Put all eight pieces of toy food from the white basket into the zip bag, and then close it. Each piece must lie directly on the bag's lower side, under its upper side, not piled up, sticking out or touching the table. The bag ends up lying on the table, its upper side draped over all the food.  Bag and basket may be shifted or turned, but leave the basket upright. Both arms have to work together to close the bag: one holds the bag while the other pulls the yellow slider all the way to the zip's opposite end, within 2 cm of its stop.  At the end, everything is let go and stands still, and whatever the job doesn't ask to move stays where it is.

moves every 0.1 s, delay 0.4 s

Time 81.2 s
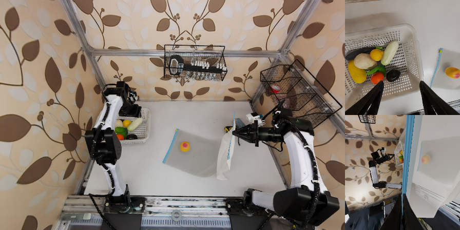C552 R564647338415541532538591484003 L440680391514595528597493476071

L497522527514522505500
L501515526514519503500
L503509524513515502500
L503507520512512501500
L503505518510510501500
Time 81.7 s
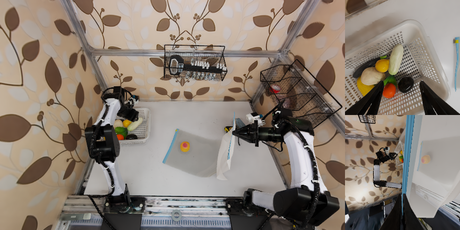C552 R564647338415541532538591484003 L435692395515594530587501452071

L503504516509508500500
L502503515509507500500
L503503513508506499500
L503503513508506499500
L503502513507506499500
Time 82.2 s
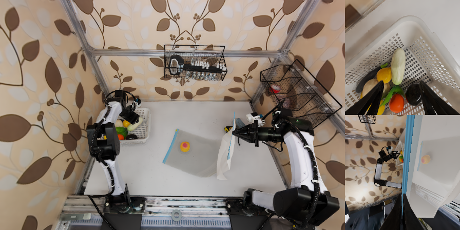C552 R564647338415541532538591484003 L435698399516593534580508440071

L503500512507505499500
L503497511506503498500
L503495509506502498500
L503494509506502498500
L503495509505502498500
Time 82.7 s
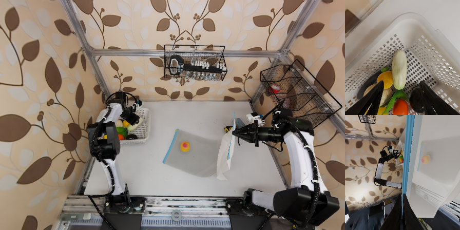C552 R564647338415541532538591484003 L435701400517592536576511436071

L503494508505501498500
L503494507504501498500
L502496505503501498500
L501497503
L500497502
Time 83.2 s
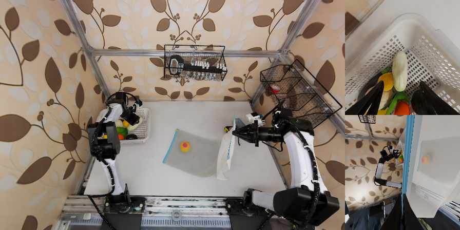C552 R564647338415541532538591484003 L436701402518591537575512435071

L500498500
hold
hold
L499510503501501502500
L498522505501503503500
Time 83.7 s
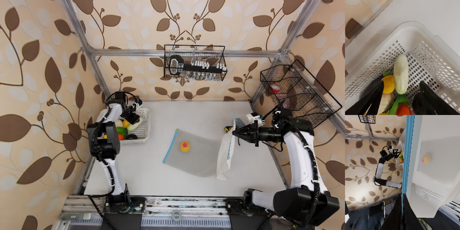C552 R564647338415541532538591484003 L436700403520590539575512435071

L499534508501503502500
L500543509
L500541510
L501535511
L501524511
L502518509
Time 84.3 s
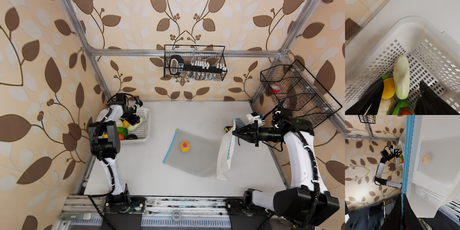C552 R564647338415541532538591484003 L436708404520590539573513433071

L502513506
L502510503
L502508501499500501495
L503507500499500501495
L503507499499500501494
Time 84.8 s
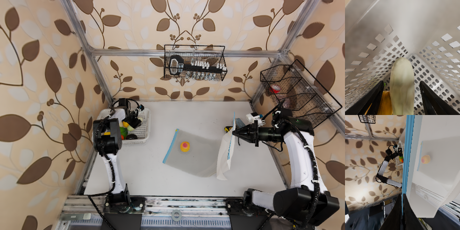C552 R564647338415541532538591484003 L436717407520589540573514433071

L502506499499500501494
L502506499499500501494
L501506498498499501494
L500505498498499501494
L500503498499499501494
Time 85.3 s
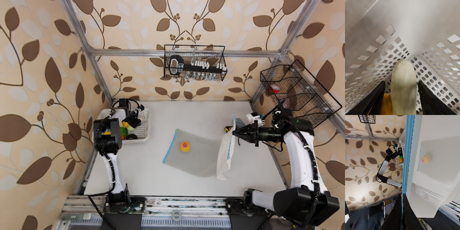C552 R564647338415541532538591484003 L436718408520589541573515433062

L499501499499499501494
L498501499500499501494
L498499500500499501494
L499499500500499500494
L499499500500499500494
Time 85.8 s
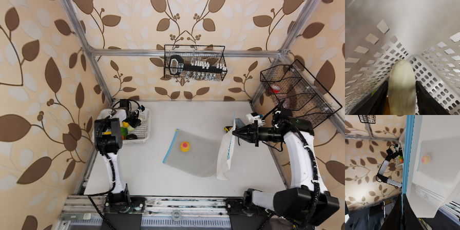C552 R564647338415541532538591484003 L436720407520590540572514432051

L499499500500500500495
L500499500500500500495
L499483496500500500507
L498467492
L500446486
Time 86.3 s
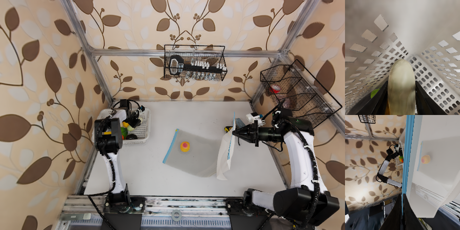C552 R564647338415541532538591484003 L436720407519590540573514433048

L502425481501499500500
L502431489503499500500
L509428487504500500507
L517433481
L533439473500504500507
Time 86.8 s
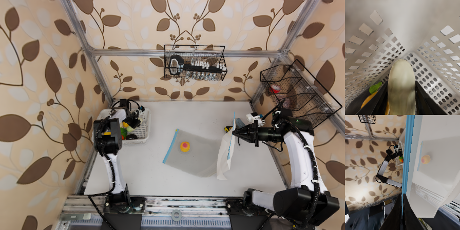C552 R564647338415541532538591484003 L436714403519591536573512433045

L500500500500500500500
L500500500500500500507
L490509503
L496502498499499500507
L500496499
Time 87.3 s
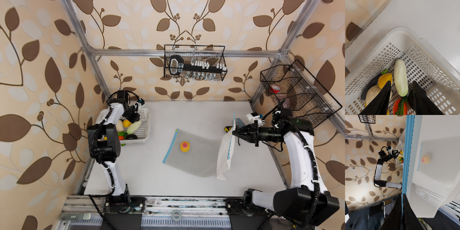C552 R564647338415541532538591484003 L443694399519590539571515431041

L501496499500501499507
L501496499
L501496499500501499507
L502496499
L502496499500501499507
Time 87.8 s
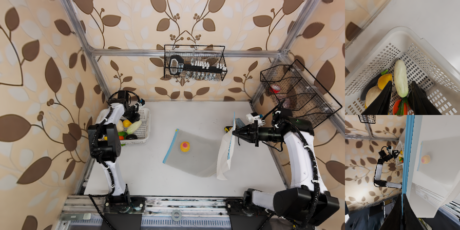C552 R564647338415541532538591484003 L440697400518591538573514433037

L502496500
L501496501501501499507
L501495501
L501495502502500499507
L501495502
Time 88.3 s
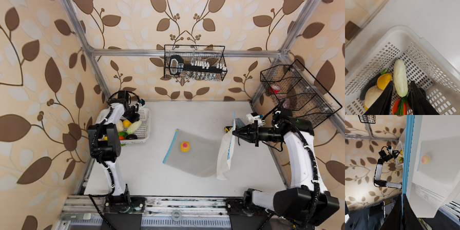C552 R564647338415541532538591484003 L440697399518591537573513433033

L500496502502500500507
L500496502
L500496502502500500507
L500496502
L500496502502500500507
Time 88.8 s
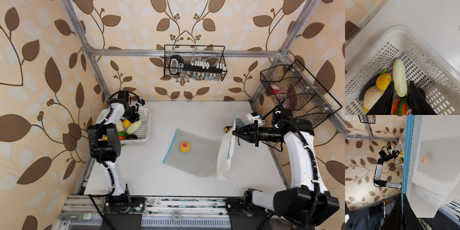C552 R564647338415541532538591484003 L440697399519591537573513433029

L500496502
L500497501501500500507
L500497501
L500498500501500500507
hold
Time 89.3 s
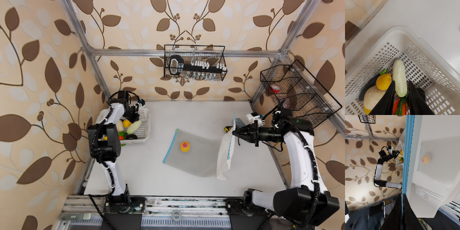C552 R564647338415541532538591484003 L440697399519591538573513433025

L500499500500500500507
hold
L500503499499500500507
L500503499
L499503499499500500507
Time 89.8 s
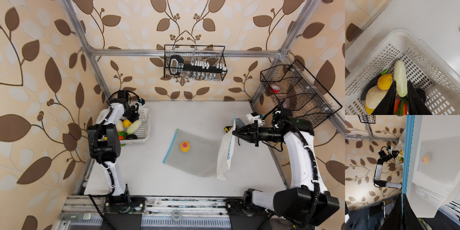C552 R564647338415541532538591484003 L440696400519590539573514433020

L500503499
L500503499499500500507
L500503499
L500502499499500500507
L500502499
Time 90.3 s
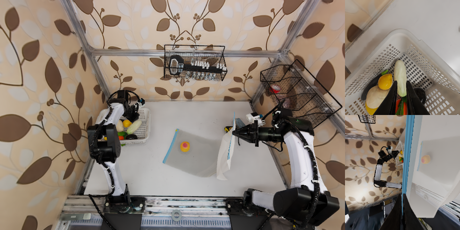C552 R564647338415541532538591484003 L440696400519590539573514433016

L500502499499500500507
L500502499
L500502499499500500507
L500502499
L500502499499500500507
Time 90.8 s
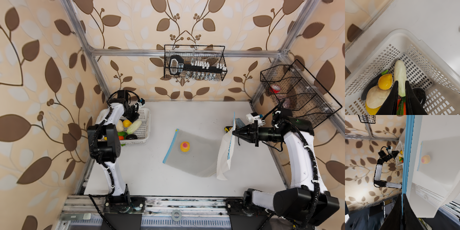C552 R564647338415541532538591484003 L440696400519590539573514433012

L500502499
L500502500499500500507
hold
L500502500500500500507
L499501501
